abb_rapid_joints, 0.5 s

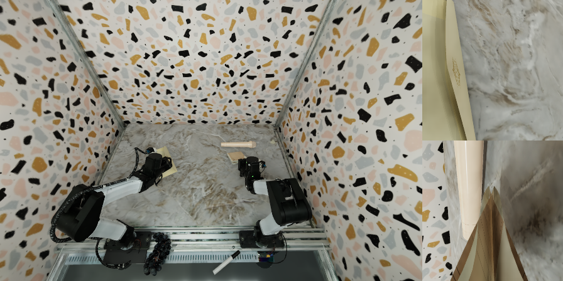R joints 7 90 26 34 -2 89, 388 -249 75, 86 14 -48, -48 -8 -88, 2. L joints -25 83 36 11 -12 -48, 370 175 99, 80 -14 -58, 23 -82 52, 44. Camera -126 -61 883, 64 -2 -77, -1 -100 1
T_ROB_R: MoveAbsJ [6.7,89.6,26.0,34.4,-1.9,89.1], vmax, fine, tool0;
T_ROB_R: g_MoveTo 1.5;
T_ROB_L: MoveAbsJ [-24.7,83.0,35.7,11.1,-11.9,-47.9], vmax, fine, tool0;
T_ROB_L: g_MoveTo 44.2;

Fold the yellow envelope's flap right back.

T_ROB_R: MoveAbsJ [6.5,88.6,25.0,39.5,-2.1,89.2], vmax, fine, tool0;
T_ROB_R: g_MoveTo 0.0;
T_ROB_L: MoveAbsJ [-21.4,86.0,42.7,0.4,-12.7,-52.1], vmax, fine, tool0;
T_ROB_L: g_MoveTo 44.8;
